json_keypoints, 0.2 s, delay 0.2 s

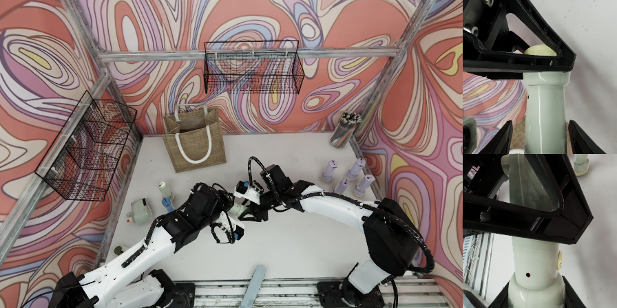R 235 41 136, -10 79 -61, 95 -11 -30, 45. L 255 92 178, 62 -47 -63, -35 55 -75, 61. Camera -94 65 882, 63 1 -78, -1 -100 -2
{"right": {"points": [247.6, -53.0, 208.5, 204.5, 44.9, 145.2, 266.0, 38.0, 125.9]}, "left": {"points": [180.5, 148.4, 253.8, 240.6, 114.6, 147.6, 268.9, 69.8, 208.6]}}

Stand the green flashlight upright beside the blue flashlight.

{"right": {"points": [247.6, -53.0, 208.5, 225.8, 42.5, 138.5, 244.8, 40.4, 132.6]}, "left": {"points": [181.3, 146.9, 249.7, 248.4, 103.4, 158.2, 262.2, 81.9, 186.5]}}
